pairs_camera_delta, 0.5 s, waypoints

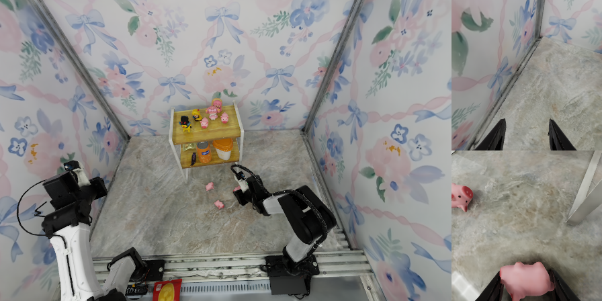R 68 204 952, -45 -1 89, 81 -41 41, 47. L -491 124 703, -34 -21 92, 90 -37 24, 48. Camera 892, -3 -62 -78

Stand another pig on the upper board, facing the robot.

R: position x=-1 y=-1 z=+0 rotation rx=+0.2 ry=-0.2 rz=+0.0 grip=-9 | L: position x=+0 y=+0 z=+0 grip=+1
